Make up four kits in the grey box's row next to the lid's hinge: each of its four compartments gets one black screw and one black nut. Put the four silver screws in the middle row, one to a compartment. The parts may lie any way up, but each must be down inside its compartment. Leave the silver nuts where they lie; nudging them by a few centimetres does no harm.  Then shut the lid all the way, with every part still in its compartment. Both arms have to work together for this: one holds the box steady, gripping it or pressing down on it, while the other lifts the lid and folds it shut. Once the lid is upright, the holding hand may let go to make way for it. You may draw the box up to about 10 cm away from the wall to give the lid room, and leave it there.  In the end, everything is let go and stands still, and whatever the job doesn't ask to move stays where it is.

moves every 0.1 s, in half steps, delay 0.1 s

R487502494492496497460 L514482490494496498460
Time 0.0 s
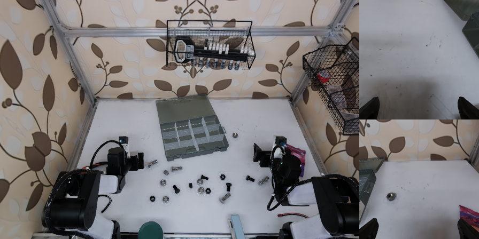C551 R591698372497524597600504502095 L444716371507561579600492498095

R474504488482494495460 L527466482489490498460
R442506471462486489461 L560448460476480496460
R416506461443480484480 L579442447464466493478
R395520445421474479490 L595470419446452491488
R390550427397474470500 L591508392431438492500
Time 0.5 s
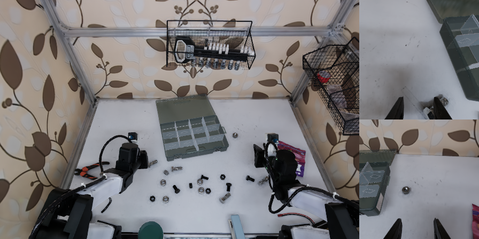C551 R576693370486538591599501515037 L463704366509568573599486501035

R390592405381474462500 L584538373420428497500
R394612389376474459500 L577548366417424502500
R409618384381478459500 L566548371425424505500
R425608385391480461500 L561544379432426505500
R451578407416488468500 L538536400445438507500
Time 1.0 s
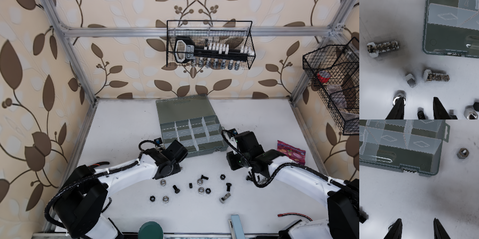C551 R550708358485588544592497538037 L489710346495594535593491537035

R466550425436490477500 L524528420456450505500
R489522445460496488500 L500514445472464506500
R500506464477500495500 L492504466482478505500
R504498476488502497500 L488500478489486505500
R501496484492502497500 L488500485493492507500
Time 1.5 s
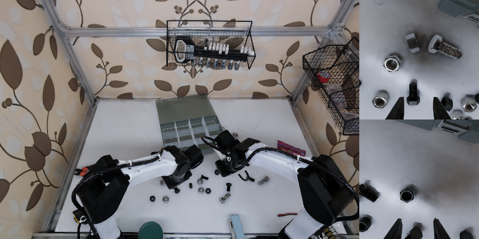C551 R545714349492598520590499543037 L493713338491598518584498555035

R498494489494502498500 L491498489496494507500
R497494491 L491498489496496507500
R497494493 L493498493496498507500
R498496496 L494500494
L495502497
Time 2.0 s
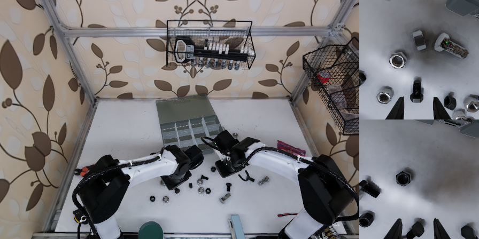C551 R545714348492598518591499542037 L492713337488598516582501557035

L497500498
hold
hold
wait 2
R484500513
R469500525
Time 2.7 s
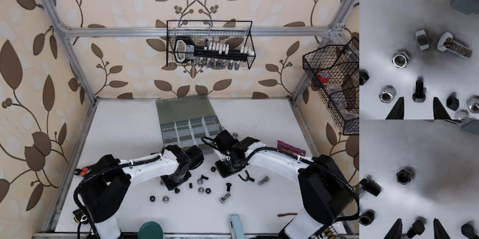C551 R545713348493598517591499542037 L492713336487598515582502557035

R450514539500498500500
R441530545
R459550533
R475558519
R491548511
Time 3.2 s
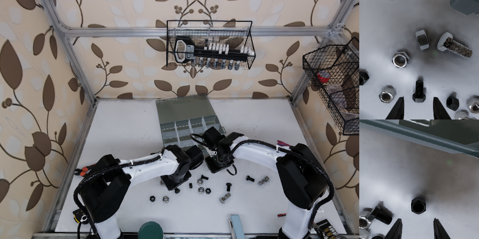C551 R536720355493599515590499543037 L492713336487598515582502557035

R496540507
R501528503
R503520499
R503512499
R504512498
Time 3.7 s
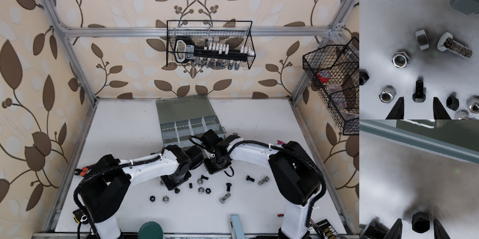C551 R534723356492598517590500543037 L492713336487598515582502557035

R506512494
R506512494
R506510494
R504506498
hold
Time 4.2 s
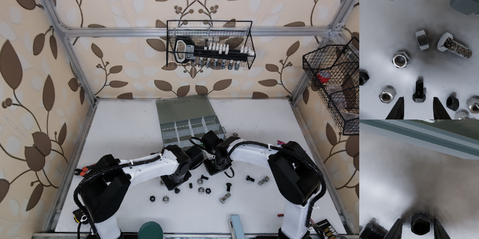C551 R535725355492598517590500543037 L492713336487598515582502557034

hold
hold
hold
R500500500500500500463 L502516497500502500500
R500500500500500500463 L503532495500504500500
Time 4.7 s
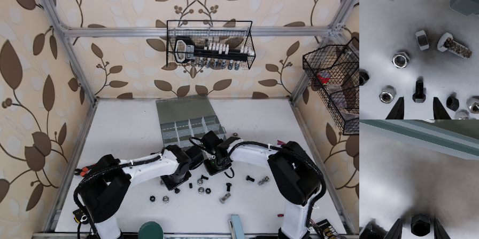C551 R535725356492598517590500543020 L492713336487598515582502557034

R500500500500500500481 L504554493500506500500
R500500500500500500481 L501570491499506502500
R496476517503502502481 L502564494
R491450535505504503490 L503550499
R480402580512508508490 L505528503
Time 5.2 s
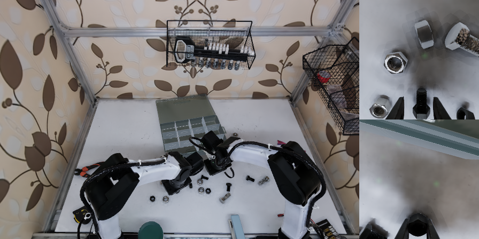C551 R535724356492598517590500543020 L492723335487598515584503555034

R466362619518512512490 L502518501
R466360653521520512490 L498512499
R473380657519522510490 L495512497
R475444656514524507490 L492512494
R479494654513524506490 L492512494
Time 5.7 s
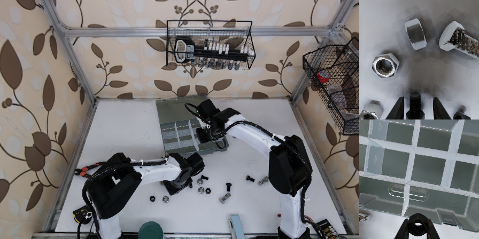C551 R523698388482592536594505534020 L494723336489598517584500555034

R480546645511522505490 L492510494
R480570638513520506490 L495506497
R487572602511516505490
R490560577511512505490
R495530552512508503490
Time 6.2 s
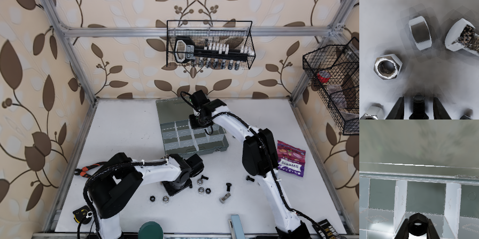C551 R518714411484590541597507524020 L493725335488598516584502554034

R496518538511504502490
R501508527508504503490
R504502519504502501490
R504500515
R504498515
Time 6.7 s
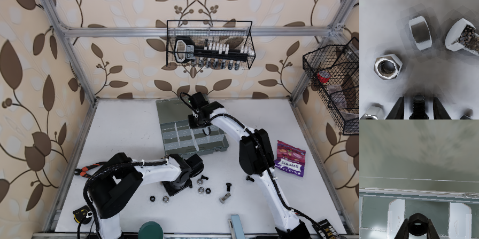C551 R517717414483588544597507523020 L493725335488598516584502554034

R506498513
R507496512
R508494510
R507494507
R504494505
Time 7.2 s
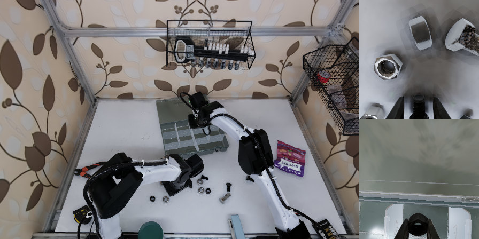C551 R518717415483588544597507523020 L493725335488598516584502554034

R501496503
hold
hold
hold
hold
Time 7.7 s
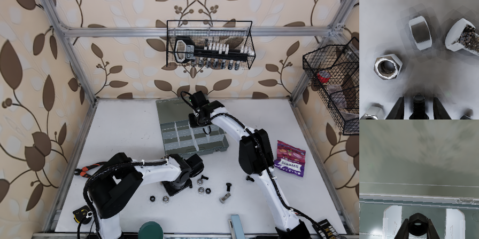C551 R518716416483588545597507522020 L493725335488598516584502554034

hold
R498502499500500500514 L502500497
R498502499500500500509 L506500492
R499488497500500500507 L508502491
R501474496 L509502489
R512430479500496500500 L507500493
R524390463499490497500 L503500495
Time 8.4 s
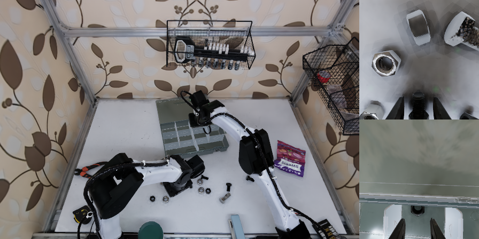C551 R518715415484588544597507522029 L494725334488598516585502553034

R550364425496476495500
R570338398497464493500
R597370372496452492500
R606416366496442492500
R608476358491434489500
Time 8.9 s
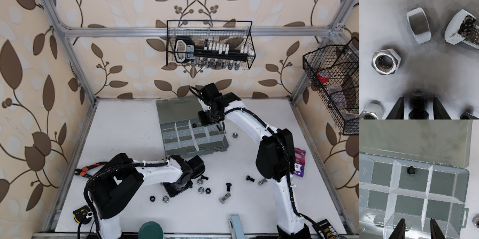C551 R534694396483591537592501539029 L494725334488598516584502554034

R599504362491430489500
R592514364492426490500
R590508365494424494500
R590524365496424495500
R592546362496424495500
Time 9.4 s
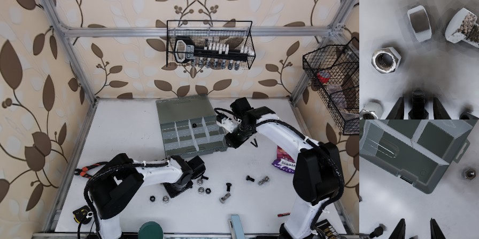C551 R557699369482596519570499571029 L494725333488598516584502554034

R589570362494426494500
R582578372494428494500
R557560406498440499500
R537540433502450501500
R512514467506466506500
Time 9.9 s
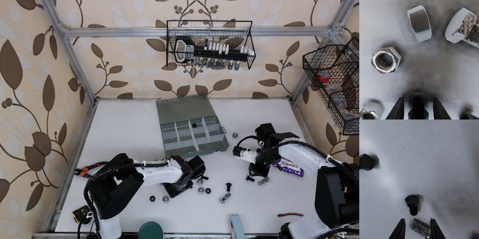C551 R575714346484599504542503591029 L494725333488598516584502554034

R498502482506478506500
R492494487504488508500
R491494484502492508500
R491496482500494507500
R492496480499496509500
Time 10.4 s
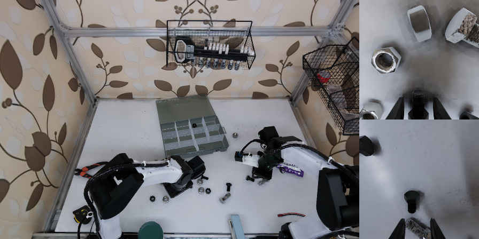C551 R576715346484598507534499594029 L494725333488598516584502554034

R492496483498498506500
R495498489
R497500493
R500502493
R500502493
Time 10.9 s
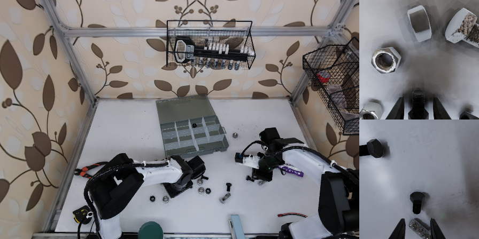C551 R575714344480598507533500595029 L494725333488598516584502554034

R502502494
R502500497
hold
hold
hold
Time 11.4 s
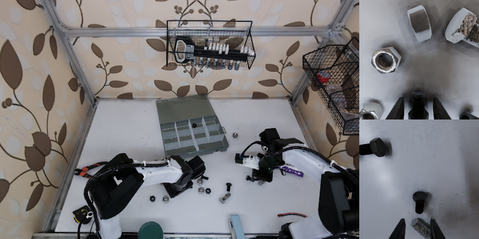C551 R575714343481598505533501595029 L494725333488598516584502554034

hold
hold
R501512503500502500505 L502500501500500500465
R502526504500506500505 L502500501500500500465
R503544502500506500500 L502500501500500500478
R503560502500508500500 L502500501500500500478
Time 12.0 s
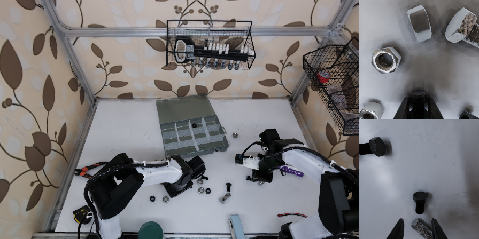C551 R575716343481598505533501594033 L494725333488598516584502554023

R502556508502506501500 L499474519500504500478
R499546512503506499500 L497450537500506500490
R498526518506504499500 L492410581503512499490
R500516514 L485382620504516501490
R499512509 L473394650506524502490
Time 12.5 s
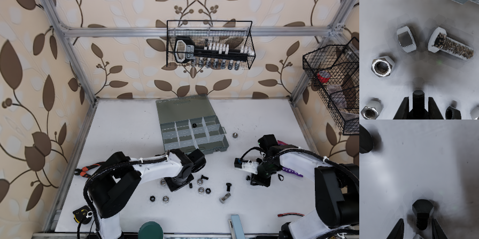C551 R575723343481598506535501594033 L495715344490598518586499552023

R499512504 L466424660504530508490
R501512503 L458474657500536514490
R500512500 L462500659497538515490
R500510500 L467502663499540512490
R502508501 L472492669503540507490
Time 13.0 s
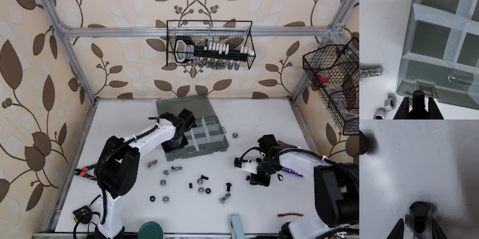C551 R575724343481598506536501593033 L489707378490597524592500538023

R502504501 L478488656505538503490
L479490640503534502490
L485498591499528502490
L490504555496522502490
L493526522493514500490
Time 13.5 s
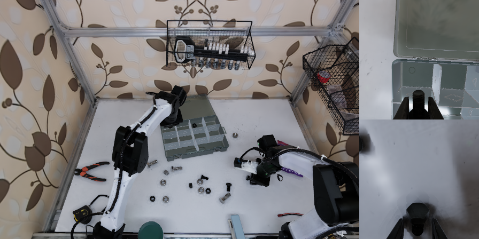C551 R576724344481598507537501593033 L485706405491595530597502523023

L497544515494510498490
L497562515496506495490
L496574521
L496568524502500494490
L499552531504500493490
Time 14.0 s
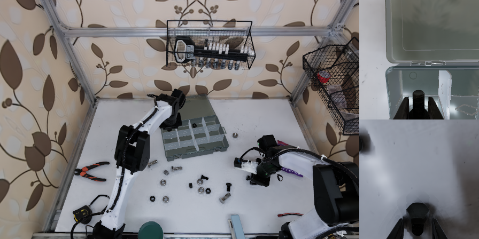C551 R576725344481598507537501593033 L485716405490596525598505518023

L503526528507500493490
L502510526507500493490
L500506522506500492490
L498506518504500493490
L499506516503500492490
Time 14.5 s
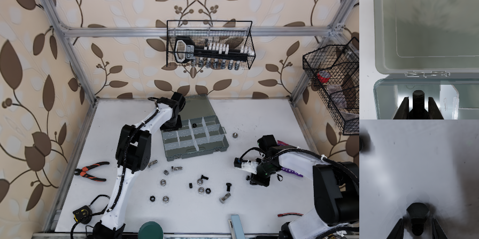C551 R576725343481598507537501593033 L485718406491596527598504518023

L497506515502498494490
L498504513502498494490
L501504510
L504500508
L507496504
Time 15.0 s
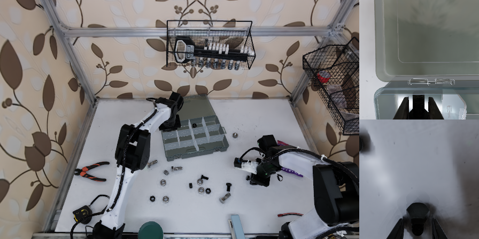C551 R576725343481598507537501593033 L484720408493596527598502519023

L504494505
L502494504
L502496504
hold
hold
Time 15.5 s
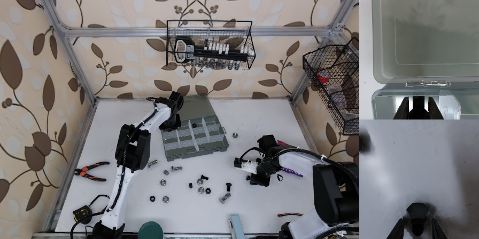C551 R576725343481598507537501593033 L485719409494596528598500519023

hold
hold
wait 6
R500498500500500500467 L499500497500500500514
R500498500500500500467 L499500497499500502509
R499498502502500501487 L499486497499500502507
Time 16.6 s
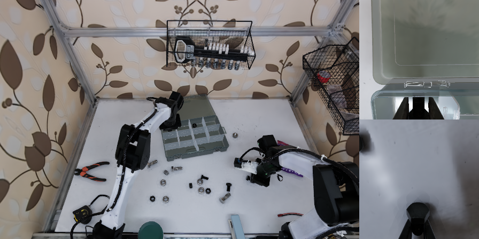C551 R576725343481598506537501593013 L485719409494596528598501519033

R501498503502500501488 L499474494
R489474517503496499488 L496434481499502502500
R477448531506494499490 L494402462
R450408568515488496490 L487372422497506501500
R426380600523482491490 L484340391501508498500
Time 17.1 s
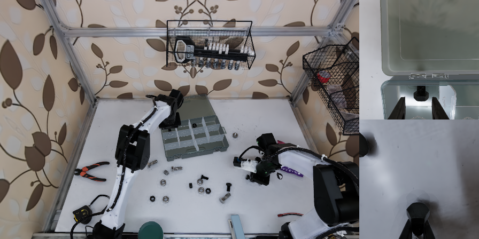C551 R573719347482598507533499594013 L484713406493597525598503519031

R408396621528478487490 L480356352501512498500
R402432627524478485490 L481394334499514497500
R405480624520478480490 L479460323494516498500
R405500632523478479490 L479502330494516498500
R402498641529476481490 L482520339498518496500
